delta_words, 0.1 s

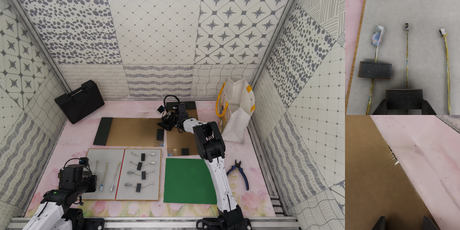R -68 882 670, -74 54 40, 46 -2 89, 42. L -384 860 308, -5 82 57, 100 1 6, 38. Camera 896, 0 77 63, 100 0 0

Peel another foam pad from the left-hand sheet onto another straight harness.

R right 3 down 14 near 5 tipnear 2 cw 1 tipright 1 L right 2 up 1 away 2 tipaway 1 cw 1 tipright 1 close 6
